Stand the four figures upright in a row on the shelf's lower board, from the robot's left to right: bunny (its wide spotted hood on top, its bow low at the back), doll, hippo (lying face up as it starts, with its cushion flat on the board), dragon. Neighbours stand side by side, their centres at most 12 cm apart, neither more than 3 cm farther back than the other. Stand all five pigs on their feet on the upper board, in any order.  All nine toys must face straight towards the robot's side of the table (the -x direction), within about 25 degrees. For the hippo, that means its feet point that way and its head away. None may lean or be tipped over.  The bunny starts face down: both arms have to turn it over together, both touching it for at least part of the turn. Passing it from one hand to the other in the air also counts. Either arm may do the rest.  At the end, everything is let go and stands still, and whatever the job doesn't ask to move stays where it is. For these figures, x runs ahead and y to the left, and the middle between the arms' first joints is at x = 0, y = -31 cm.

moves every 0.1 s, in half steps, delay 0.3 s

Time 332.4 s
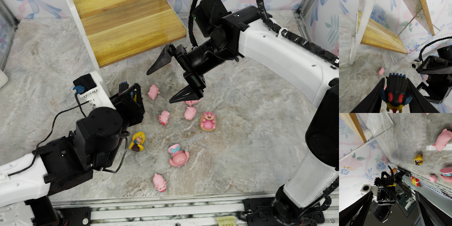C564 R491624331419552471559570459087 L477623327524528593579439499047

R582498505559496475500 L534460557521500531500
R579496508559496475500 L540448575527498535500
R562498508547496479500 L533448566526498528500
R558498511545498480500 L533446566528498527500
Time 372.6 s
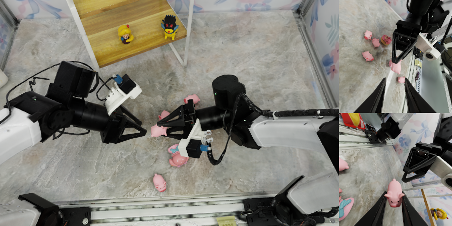C564 R491644307403524491474416547028 L482637306581559499535451420041

L482504506502492506500
L466504511506482511500
R499490518490514497500 L442502519511472517500
R497482535482526496500 L427506523513464520500
R496464554475540497500 L414514523511458524500
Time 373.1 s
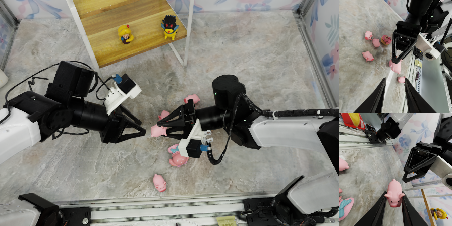C564 R491644307403524491474416547028 L481636306580559500536451420041

R495446566473548498500 L410522521509456526500
R497434572471554502500 L410520521511454524500
R501430574471556505500 L409518522511454524500
R503454553475542504500 L434520515506466521500
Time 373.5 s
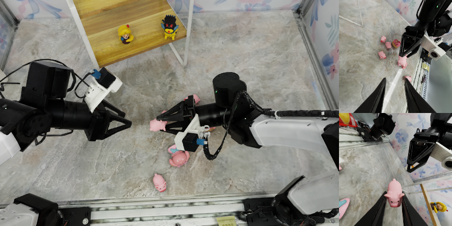C564 R490641311403525499479420556028 L471632310576562520551462423041

R504454552474542505500 L433518518506466518500
R504448552473542508500 L427516520507462520500
R506432558473548511500 L411510525513456520500
R509418561474550515500 L407502526516454521500
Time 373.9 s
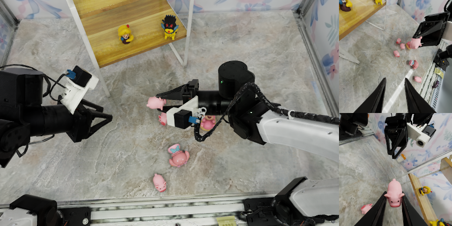C564 R489631321405524518494426567028 L460630313565565539567474431041

R514420562473552518500 L407502526516454521500
R517426562472552516500 L407504523516454521500
R519432561471552517500 L415506520515458519500
R520432560472552519500 L419504519513460517500
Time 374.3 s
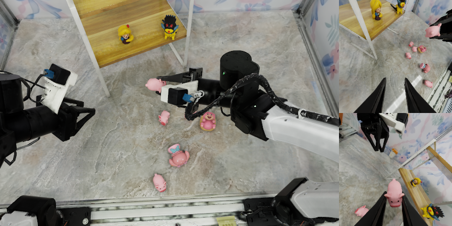C564 R488620329408522534512435575028 L449628316551564557581486443041

R524434557473554518500 L435504517511468514500
R526438558473554518500 L448502514510474510500
R526440558473556518500 L465506514506482508500
R529442558475556517500 L477508513504488505500
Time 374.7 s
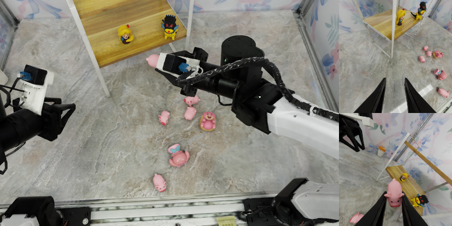C564 R489609338416521550534447578028 L438626318534561571591496460041

R528448557474556515500 L484508512504492505500
R528458557473556513500 L487508513502492503500
R528470557470556513500 L488510511502494503500
R528478554470556513500 L488510511502494503500
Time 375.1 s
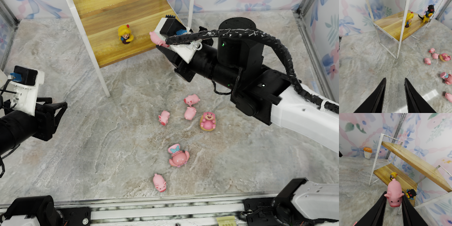C564 R491598347428521566555459573028 L434625318528560575594499465041

R530480553470556513500 L490508510502494503500
R530478550471556512500 L492502509
R530478550471556512500 L495500506
R531482547471556512500
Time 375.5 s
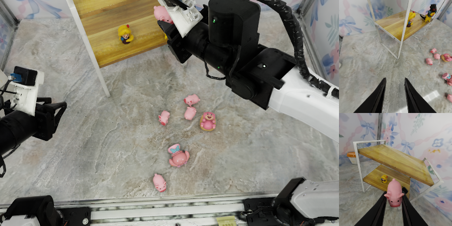C564 R493590355443526578573472562028 L433626319527560576594500467041

R532490546471554512500
R533498543472554509500 L502504499
R532504541473556508500 L502504499
R532506541473556508500
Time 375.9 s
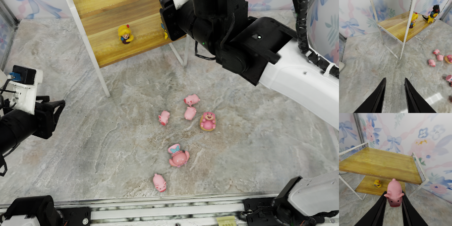C564 R495583363461533586588486546028 L432626320524559577595502469041

R531508544479554509500
R532508549483552508500
R522514556492538506500
R513518560497524502500
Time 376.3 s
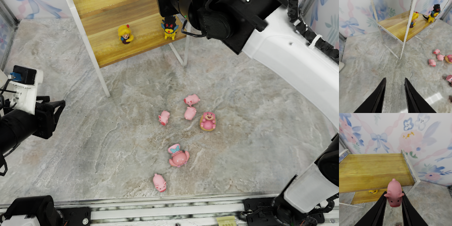C564 R498579372478542588597496526028 L432626320524559577595502469041

R506522558501514502500
R505512546504510499500
R502510539506506501500
R498504534507504502500
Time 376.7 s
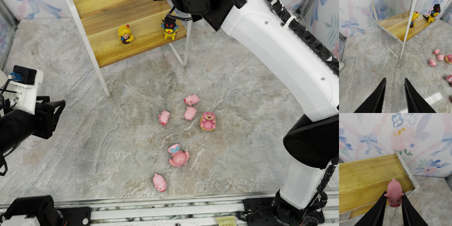C564 R498580379488545588599502512028 L432626320524559577595502469041

R497500535508504501500
R498502537508504501500
R497502532508504501500
R498504527507504500500
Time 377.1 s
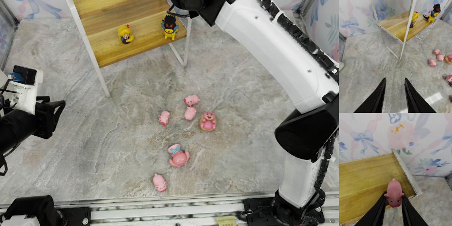C564 R499583384490546588599502510028 L432626320524559577595502469041

R500506523507504500500
R500512520506504498500
R502514519505504496500
R502516516
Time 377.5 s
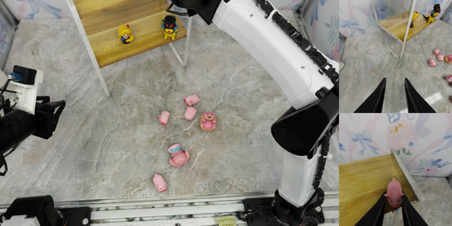C564 R498584387491546588600502509028 L432626320524559577595502469041

R504512515
R503512513
R503512513
R504510512
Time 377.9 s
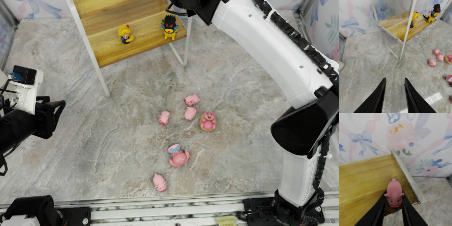C564 R498585387491545589600503509028 L432626320524559577595502469041

R504504509
R503502508
R502504503
R501504502
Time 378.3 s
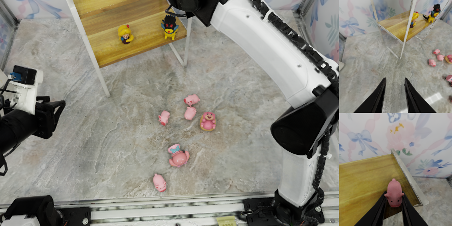C564 R498586388491544589600502509028 L432626320524559577595502469041

hold
hold
hold
hold
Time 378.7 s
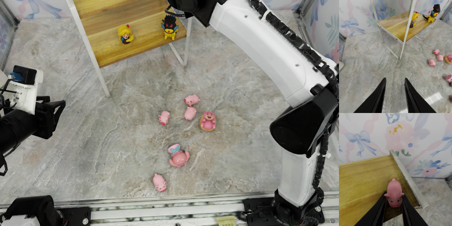C564 R499586389493544590600501508028 L432626320525559577595502469041

R499500498498498501518
R499500498498500501518
R499500498498500501511
hold
hold
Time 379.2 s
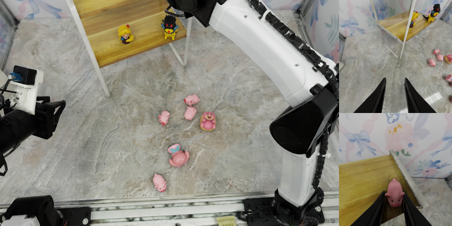C564 R499586389493544590600501507040 L432626320525559577595501469041

R500496497
R502490483 L501514494489488496500
R503486468 L500528487478474494500
R508478444 L509542478470462493500
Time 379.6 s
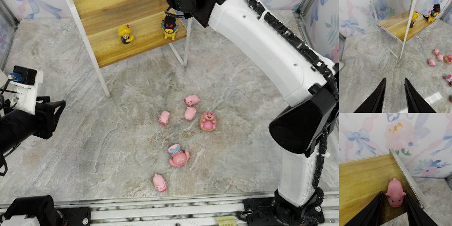C564 R499587389493544589600500507045 L432626320525559577595501469041

R515470423 L512546473465452494500
R525476408497498502500 L521544469465448494500
R537482407494496502500 L526540465465446494500
R543488424494498502500 L516522475475450497500
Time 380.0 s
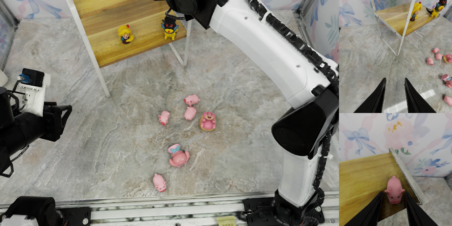C564 R499587387494545589600500507045 L436631318523566571596495474041

R550500440492494503500 L520510480480454497500
R550516447491490502500 L528504481483460498500
R553532447488486501500 L545508476482466496500
R540516460492488503500 L531502484488470497500
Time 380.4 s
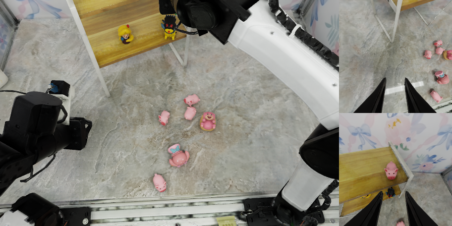C564 R503586375492548587600500509045 L446640311516580558599488489041

R539508462496486505500 L532506483486472498500
R540510457498484504500 L539508478484474499500
R551524448494482502500 L555510473480478500500
R537508459498484504500 L538506481486480501500
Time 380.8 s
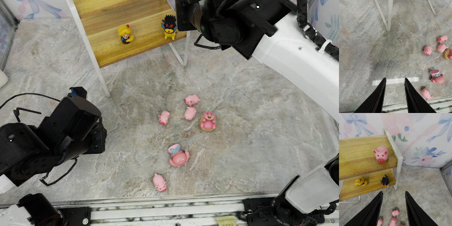C564 R511592368490554583599499513045 L455644307511587547599487501041

R532506460501482504500 L534508479486476501500
R533516457501480504500 L541510471483476501500
R544532449498480501500 L557518462477476503500
R532516460500484503500 L541512471482480503500
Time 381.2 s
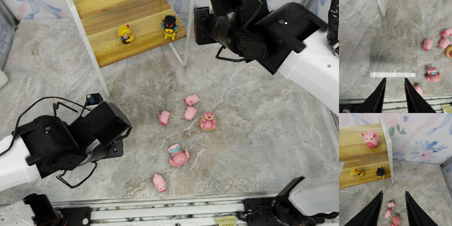C564 R519597362486558580598500517045 L464648303508592538599488509041

R528510461502482503500 L540512467482478503500
R531516461502480503500 L544512462482478503500
R545534453500480500500 L559518452479476506500
R534522462501482502500 L544514462484480505500
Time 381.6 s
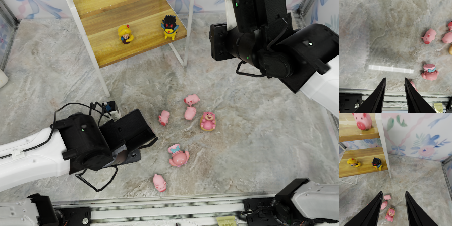C564 R526602356482561577597500523045 L472652298505596528598490518041

R530520460504480502500 L538512461484480505500
R532526456504478502500 L537510462485482507500
R543538447503478500500 L546512458483482508500
R542538443504480502500 L541514464486490508500
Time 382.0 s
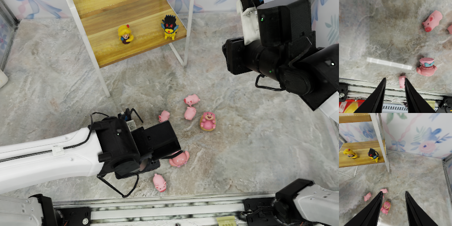C564 R534607350478563575596501527045 L482656292503598518596492527041

R538538444506478501500 L529510473490494507500
R533542445506478501500 L523504480494498509500
R532542450507482502500 L513500487498500507500
R524538456507484502500 L502498493499500508500
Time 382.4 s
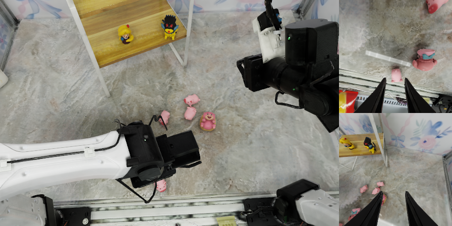C564 R544614343475564573595501531045 L491659286501599510594495533041

R518530464507486502500 L490496497500500507500
R511524472508488501500 L490496500502500509500
R501516479507488502500 L490496500502500509500
R498516481506490501500 L490496500502500509500
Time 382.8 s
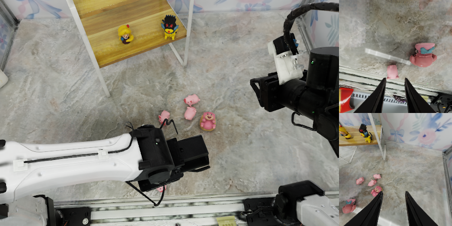C564 R552621335474563573594501533045 L494660284501600508594496533041

R499514486506492501500 L491496502500500507500
R501516484506494501500 L491498502502500506500
R502516486506494501500 L492498503
R502512486507494502500 L495500504
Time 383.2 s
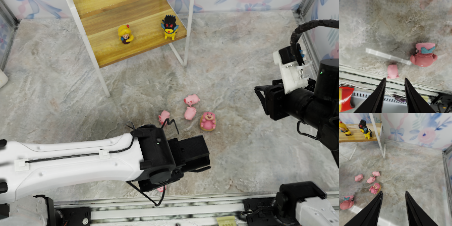C564 R554624332473562573594501535045 L494659284500600508594497533041

R502512489507494502500
R500512487507494502500
R496508491506492501500
R492506493506492501500
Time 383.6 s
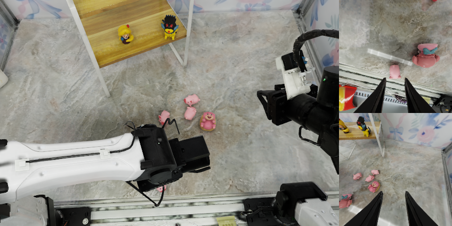C564 R557626330473562574594500534045 L493659284498600508594499533041

R490504497506492501500
R490504497504492502500
R490502497504494502500
R490502497506494501500
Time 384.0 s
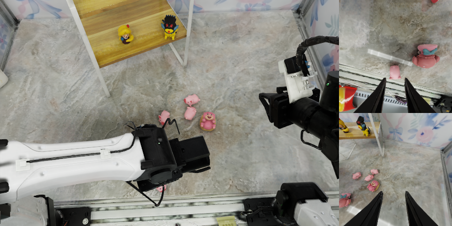C564 R557626329473561575594500534045 L493659284497600509594500533041

R493500498506494501500
R496500498
R496498501
hold
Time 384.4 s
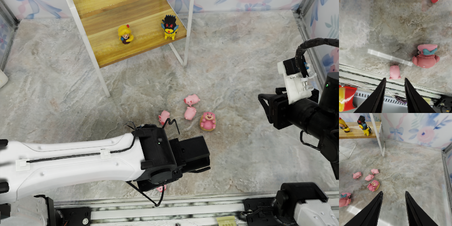C564 R557627329472560575594500535045 L493659284497600509594500533041

hold
hold
hold
L507510502502490496500
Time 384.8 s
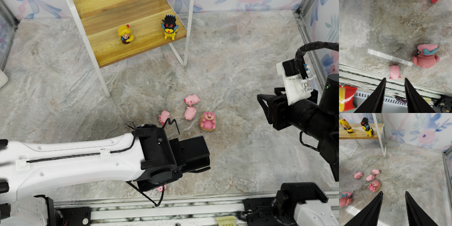C564 R556626329470559575593500537045 L493659284497600509594500533041

L511522502502480493500
L508538504502478493500
L501554504500480497500
L491558504500486500500
L488552504500492503500
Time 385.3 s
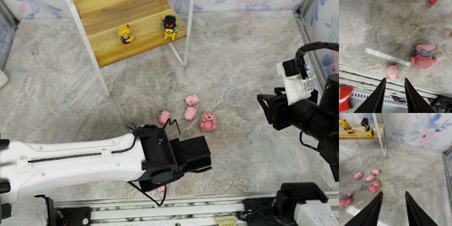C564 R556626329470559575593500537045 L495660285500600509593497537041

L482538503500494503500
L480530503499496506500
L481522502499498506495
L482518503499498506495
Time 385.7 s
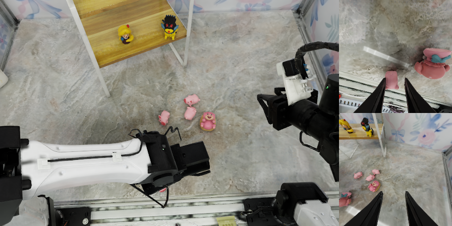C564 R556626329470559575593500537045 L495667285499600509590497542041

L482514503499498506494
L481512502499498506494
L481512502499498506494
L481512502499498506494
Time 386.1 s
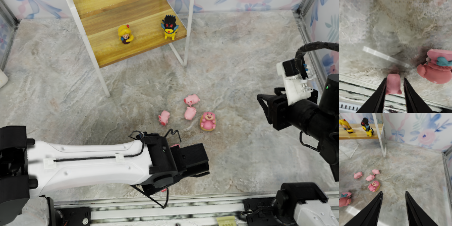C564 R556626329470559575593500537045 L494669284499600509590497543036

L484510502498498504494
L490506503500498503494
L496502501498500501494
L499500498500500500494
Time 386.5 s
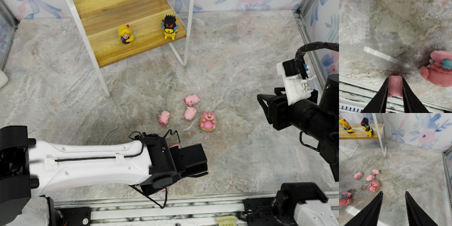C564 R556626329470559575593500537045 L493670284498600509590498543028

L500500500500500500494
L500500500500500500494
L499500498500500500495
L499500498500500500507
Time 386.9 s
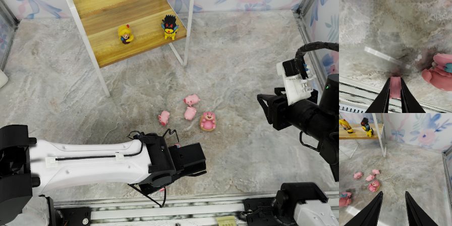C564 R556627329470559575593500537045 L492671285497600509590499544022

L491482494498502504500
L481466492497502510500
L480438497498506507500
L486412505498510501500
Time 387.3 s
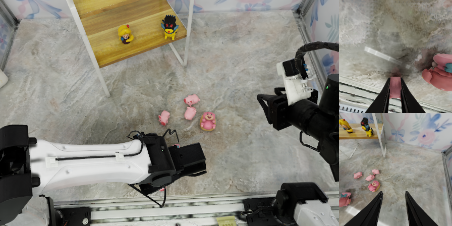C564 R556627329471559575593499537045 L492671285497600509590499544022

L490396540506520485500
L485390569511528474500
L471406580515528473500
L467422575517530477500
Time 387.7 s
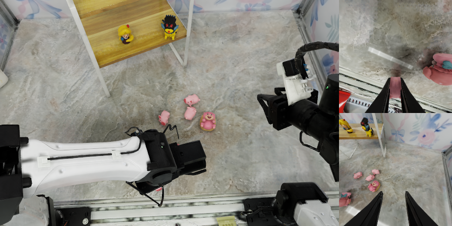C564 R556627329471559575593499537045 L490665285494600508591502542022

L469440561518530481500
L480482560515530486500
L496516564510528490500
L510524550507524492500
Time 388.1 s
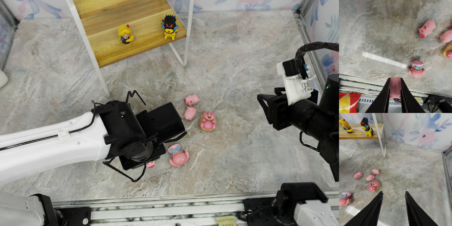C564 R556627329471559575593499537045 L484652298507599515593488535022

L514536545496522505500
L512544542488518517500
L513530533488514514500
L517522535493510508500
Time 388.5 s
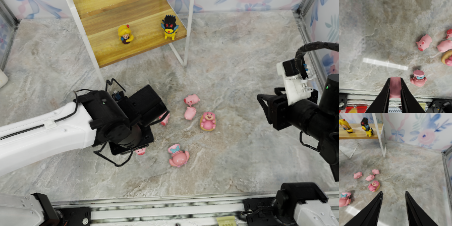C564 R556627329471559575593499537045 L479654306508598517595487528022

L520510533498508501500
L522512536500506500500
L520508530
L519508521502504496500
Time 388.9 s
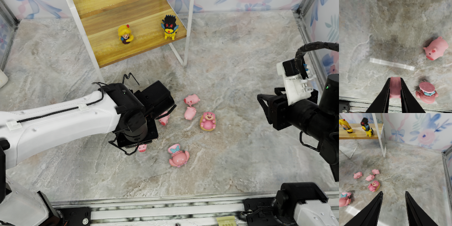C564 R556627329471559575593499537045 L480663311499599510597498524022

L519506515505502494500
L519508515506502491500
L517512512505500494500
L512512509504500495500
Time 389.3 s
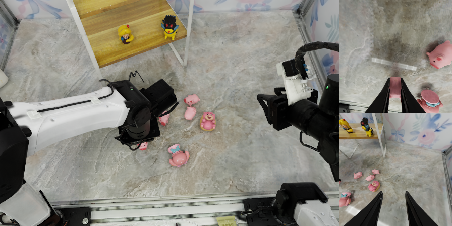C564 R556627329471559575593499537045 L480667313496600508597502523022

L509514506
L505514504500500497500
L504514502
L505510504
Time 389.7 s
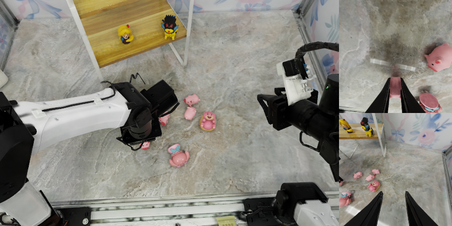C564 R556627329471559575593499537045 L481669314498600509597500523022

L505506504
L506500505
L506500505
L508500504
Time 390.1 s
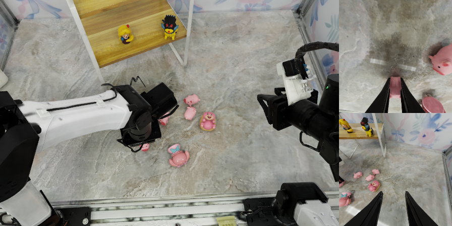C564 R556627329471559575593499537045 L481671314497600509597501523022

L508502504
L508500504
L505500504
L504502502
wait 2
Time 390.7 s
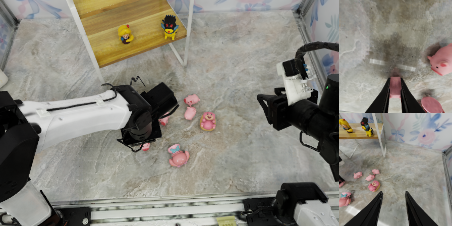C564 R556627329471559575593499537045 L481671314498600510597500523022

hold
L500500497498502501524
L500502497498502501524
L500500497498500501515
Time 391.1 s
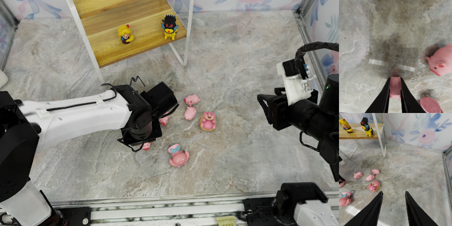C564 R556627329471559575593499537045 L481671314499599510597499523022

hold
L499496498
L500496500
L499492506510500503500
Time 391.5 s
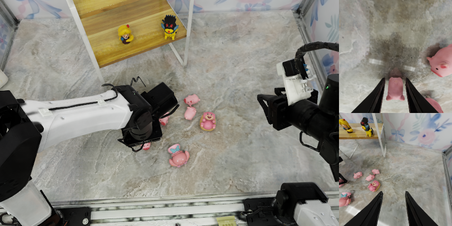C564 R556627329471559575593499537045 L481671314499600509597499523045

L500486510519498505500
L499482516530496507500
L499476518540494507500
L501468524550494507500
L503460530561492504500
L504460532566490505500
L503462530569490505500
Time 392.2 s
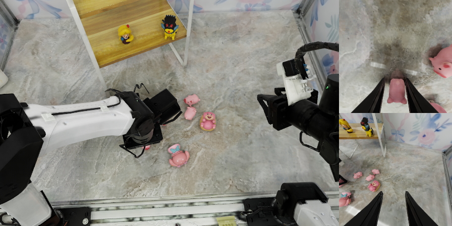C564 R556627329471559575593499537045 L481672314493598518597502523045

L503462528570490507500
L503462528569490505500
L504460525569492505500
L501464522568492503500
